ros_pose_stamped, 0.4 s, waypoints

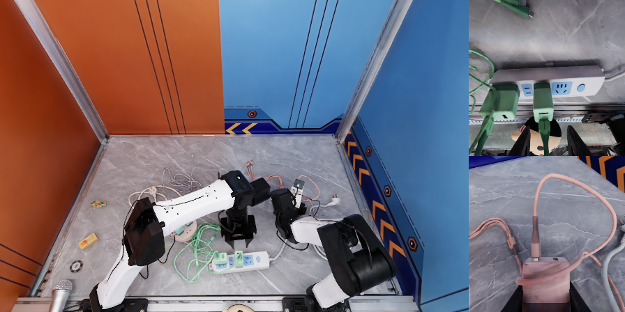R 347 -281 55, 73 -35 -58, -43 -90 1, 39. L 167 -76 112, -31 -6 -95, 8 -100 4, 38. Camera -124 -61 875, 65 0 -76, 0 -100 0
right_pose: {position: {x: 0.3470, y: -0.2805, z: 0.0555}, orientation: {x: 0.869, y: -0.193, z: 0.445, w: 0.102}}
right_gripper: {position: 0.0393}
left_pose: {position: {x: 0.1670, y: -0.0765, z: 0.1120}, orientation: {x: 0.986, y: 0.039, z: -0.158, w: 0.026}}
left_gripper: {position: 0.0376}

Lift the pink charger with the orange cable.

right_pose: {position: {x: 0.3714, y: -0.2724, z: 0.1093}, orientation: {x: 0.795, y: -0.146, z: 0.567, w: 0.159}}
right_gripper: {position: 0.0279}
left_pose: {position: {x: 0.1921, y: -0.0612, z: 0.1621}, orientation: {x: 0.989, y: -0.033, z: -0.089, w: 0.110}}
left_gripper: {position: 0.0383}
